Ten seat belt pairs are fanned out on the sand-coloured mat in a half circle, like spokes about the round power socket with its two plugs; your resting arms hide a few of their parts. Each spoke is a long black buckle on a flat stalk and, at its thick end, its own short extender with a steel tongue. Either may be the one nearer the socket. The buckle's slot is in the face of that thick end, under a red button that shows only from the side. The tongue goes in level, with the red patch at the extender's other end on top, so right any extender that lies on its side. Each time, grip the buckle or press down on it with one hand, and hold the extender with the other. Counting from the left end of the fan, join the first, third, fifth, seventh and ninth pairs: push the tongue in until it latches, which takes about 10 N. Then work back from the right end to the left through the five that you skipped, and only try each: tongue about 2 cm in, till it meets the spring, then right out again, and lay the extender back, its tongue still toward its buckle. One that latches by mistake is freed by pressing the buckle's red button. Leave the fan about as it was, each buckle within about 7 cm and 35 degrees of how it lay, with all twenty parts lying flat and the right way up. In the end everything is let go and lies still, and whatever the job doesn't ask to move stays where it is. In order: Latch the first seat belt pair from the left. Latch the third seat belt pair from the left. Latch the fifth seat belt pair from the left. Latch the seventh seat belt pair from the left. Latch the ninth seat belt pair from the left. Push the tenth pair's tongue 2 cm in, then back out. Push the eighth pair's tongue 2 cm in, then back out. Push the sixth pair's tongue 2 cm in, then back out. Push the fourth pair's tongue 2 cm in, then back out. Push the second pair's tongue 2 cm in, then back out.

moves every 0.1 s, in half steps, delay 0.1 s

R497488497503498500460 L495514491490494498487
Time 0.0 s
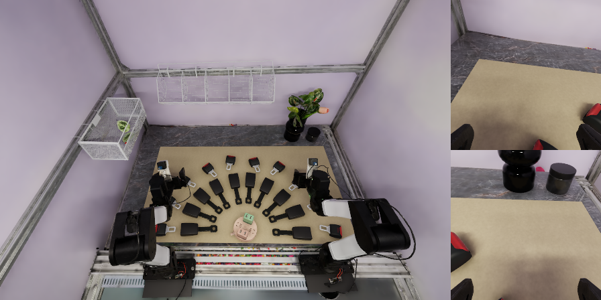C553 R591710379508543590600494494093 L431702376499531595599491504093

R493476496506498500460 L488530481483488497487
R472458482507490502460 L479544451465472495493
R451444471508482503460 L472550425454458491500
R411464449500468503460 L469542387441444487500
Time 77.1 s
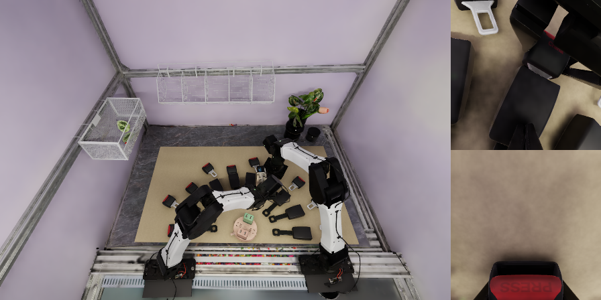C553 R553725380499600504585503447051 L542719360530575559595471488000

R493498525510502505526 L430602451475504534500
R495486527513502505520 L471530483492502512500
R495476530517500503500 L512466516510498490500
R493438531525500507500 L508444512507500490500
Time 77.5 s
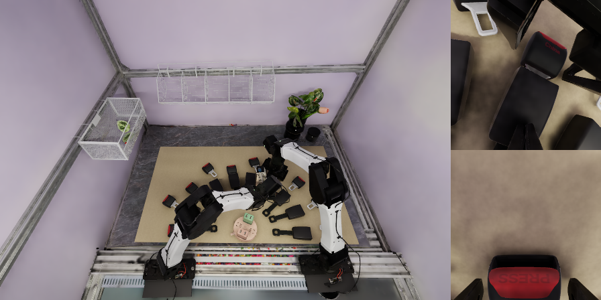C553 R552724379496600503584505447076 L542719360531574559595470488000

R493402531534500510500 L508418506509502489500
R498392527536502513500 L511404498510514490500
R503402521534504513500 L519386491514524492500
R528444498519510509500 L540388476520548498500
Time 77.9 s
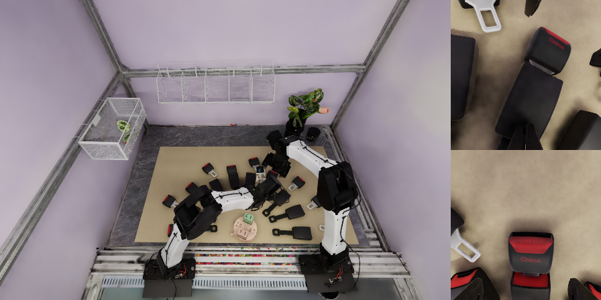C553 R552708378490598516584517448076 L541717358531576556595474482000

R550480481510516507500 L555398462521566505500
R585498451501524507500 L571414445526586514500
R606496432500528508500 L580420434532598517500
R619488422501530510500 L593414427538606514500
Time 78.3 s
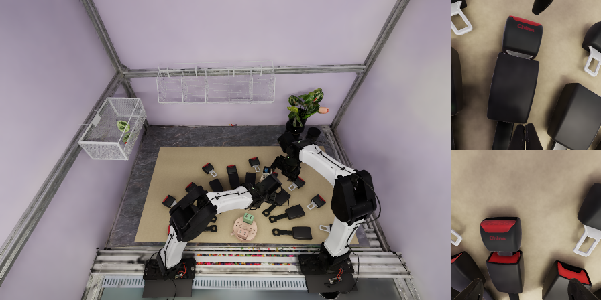C553 R565709367490599511578515439076 L544716352538580547587487453000

R623486418501530510500 L599408427544608509500
R623490415500528511500 L599406430548606505500
R622496411497526511500 L597412431550606500500
R607498425498522510500 L593416435547596495500
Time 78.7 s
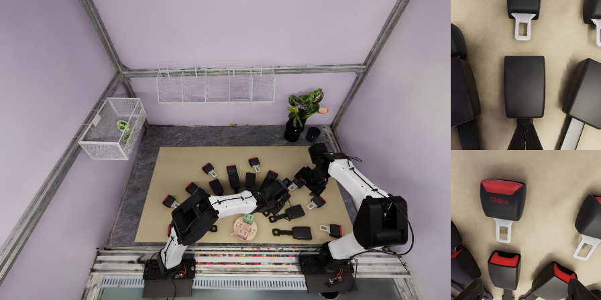C553 R587707349486598510563517424076 L554714340549580535553505415000

R594500440500520506500 L590422441544588489500
R563502471503512503500 L577432456536566486500
R544506492503508500500 L568440470528548483500
R526514517500502500500 L558448487518528481500
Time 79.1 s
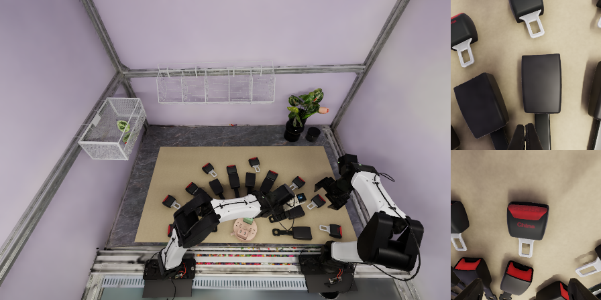C553 R599707339484598510552517416076 L560713332556579525519517403000

R519522532497500500500 L555450498512516481500
R518528540494500500500 L555452503511508479500
R520528547494502500500 L555454503508506479500
R521514549 L551452502508506479500
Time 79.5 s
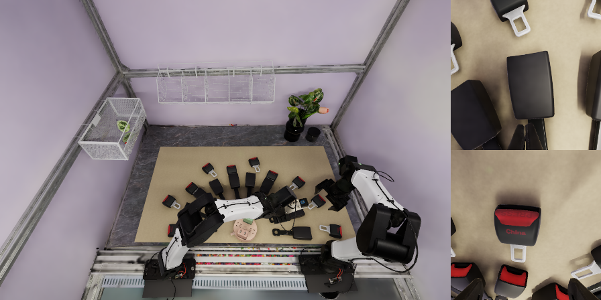C553 R600711339481598502552512416076 L561717331555580523514518403000

R520508547504502496500 L549444503508506476500
R518502540509502495500 L549436503508504476500
R517500539509502495500 L549432503509504475500
R517500536509502495500 L549432503509504475500
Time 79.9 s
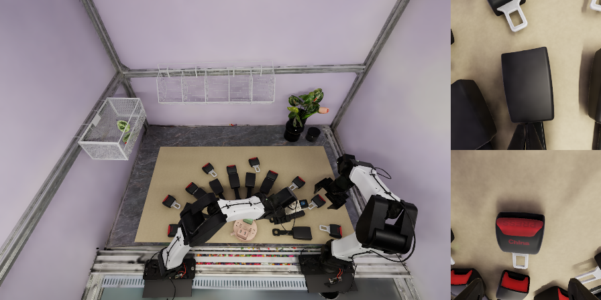C553 R600712341481598500552511415076 L562718331554581523514518403000

R517500536509502495500 L548432505509504475500
R517500536509502495500 L548432505509504475500
R517500533509502495500 L542438504508504476500
R516500529509502495500 L531450504505504482500
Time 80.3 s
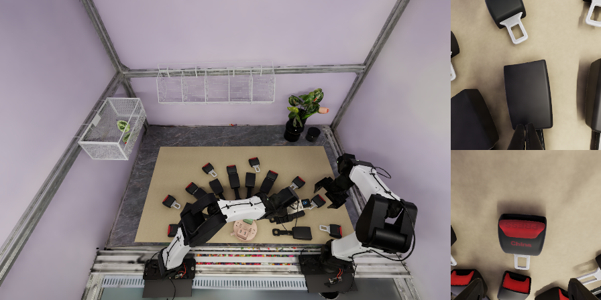C553 R601712343481598502552512415076 L565714331559577524514520403000

R512500519507500496500 L515466502503502489500
R507500510 L507476502502500493500
R503500506 L501482501
L500484500
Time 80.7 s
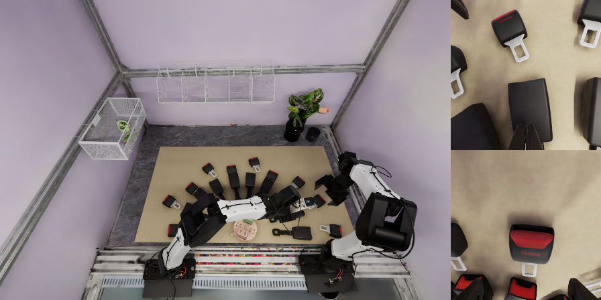C553 R602712345482598505552514416076 L568712332562574524514520403000

L497486500
L497488500
L497496500
L497504500
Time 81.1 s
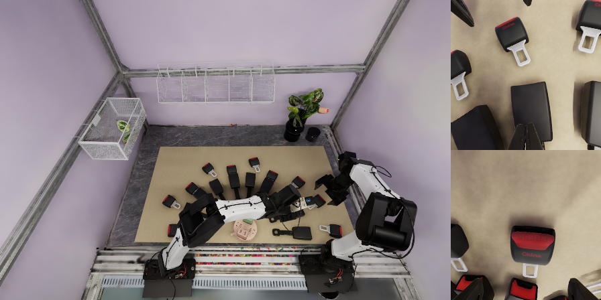C553 R602712346482598505552514416076 L568709332564573525514521403000

L497508500
L497508500
L497508500
L497508500
L497508500
L497508500
L496508498
L499508499
L497508500
L497508500
L497506500
L497506497
R499500499497502500500 L497510497498500504500
R499502499 L496512498
R497508497496504501500 L499518501498502507500
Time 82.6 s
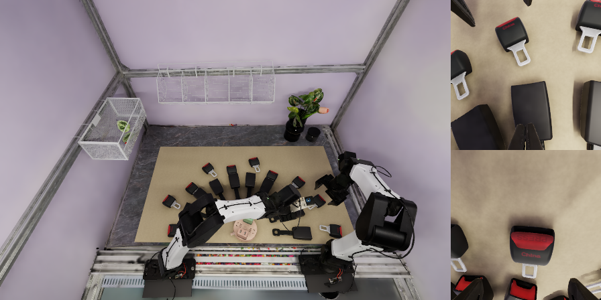C553 R602712346483598505552514416076 L567710331563574525514520403000

R497516497494506503500 L501524504497502508500
R494528497490506504500 L505530506497502508500
R494538497486504505500 L508534506498502507500
R496548498483504505500 L507536502500502506500
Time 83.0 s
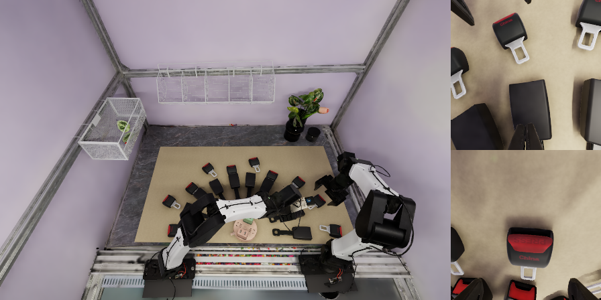C553 R602715345481598500551510415076 L568712331561575523513519403000

R496550498484502507500 L507532502
R496544501486502505500 L507528502
R497538503490502504500 L507528504
R498528504493502504500 L506530503
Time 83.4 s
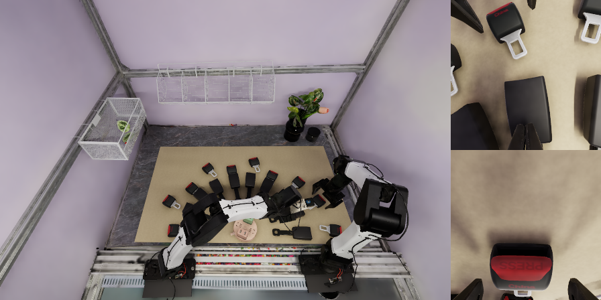C553 R602723344478597490551502414076 L568715331560577523513519403000

R498520507 L503534503500502503500
R498510507499502501500 L493544498498502507500
R500506506 L483554494495502513500
R498504504 L479560489495502515500
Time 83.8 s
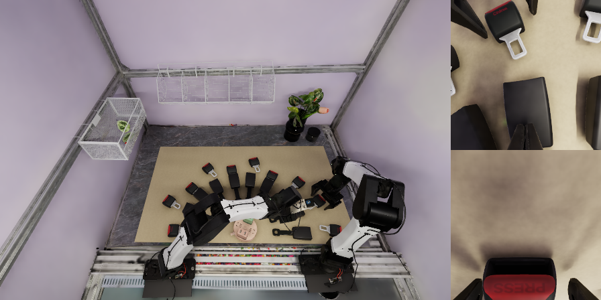C553 R602725344478597488551501414076 L568716331560577523513519403000

R497504503 L475562488494502517500
R497504503 L479554489495502515500
R497504503 L483546494497502511500
R499504501 L487536495497502508500
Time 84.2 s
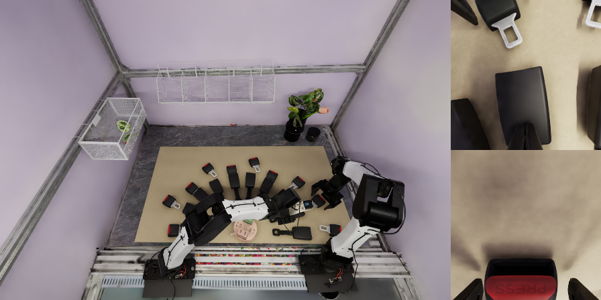C553 R602725344478597488550501414076 L566719331557579522512518402000

L487538495497502508500
L489536494497502508500
L489538494497502508500
L489536494497502508500
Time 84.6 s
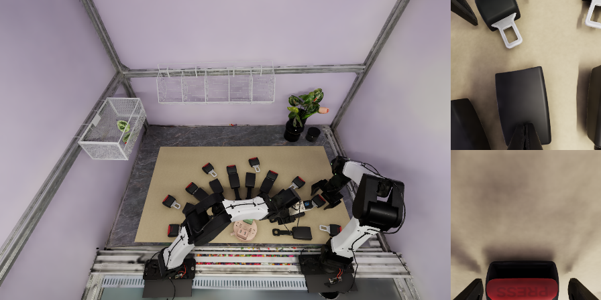C553 R602725344478597489550501413076 L566719331557579522512518402000

L489536494497500508500
L489536494497500508500
L489534494497500508500
R499500499499500501460 L483540494497500511500
R497500500499500501460 L478546491494500514500
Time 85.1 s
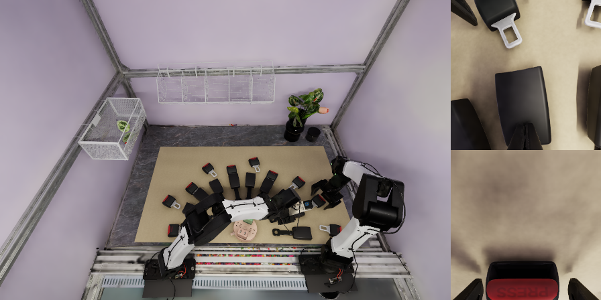C553 R602725344478597489550501413058 L566719331557579522512518402000

R497498500499500501476 L458566482491500522500
R497496497497500500485 L440588474486500532500
R497490497497502500485 L412618462480500546500
R496482498497504500485 L384650449475500561500
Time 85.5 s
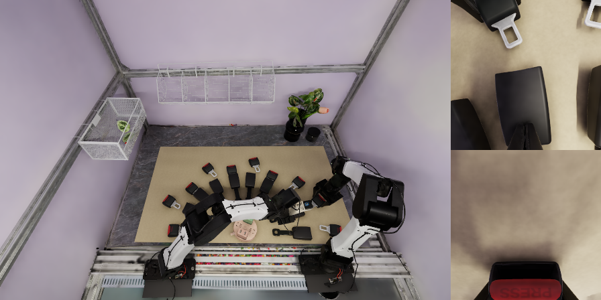C553 R602725345477597489549502413050 L566719331558579522512518402000

R497480494499516501490 L366672441472500570500
R499480493500528500490 L347698432467500580500
R503482483500542500490 L344702432467500582500
R505482470501552501490 L340708431466500584500
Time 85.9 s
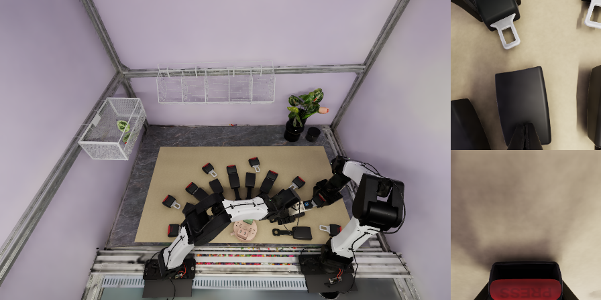C553 R602725344477597490538500408050 L566719331558579522512518402000

R505484470503544500490 L340708431466500584500
R502486479503528500490 L341702432467500582500
R499488493506514500490 L343696431466500581500
R499490499504506502490 L343696431466500581500
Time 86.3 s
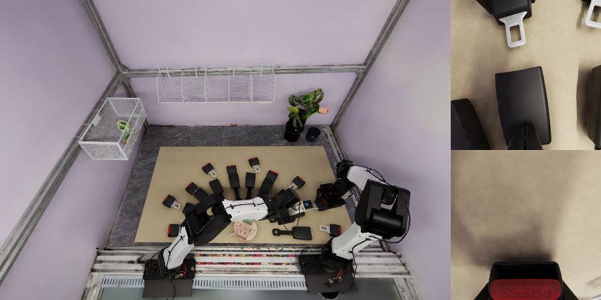C553 R603724340476597492525499403050 L566719331558579522512518402000

R499488499504504502490 L343696431467500582500
R500488500506504500490 L343696431467502582500
R493488498506504500490 L341696432466500581500
R487488498506504500490 L342696434466500581500
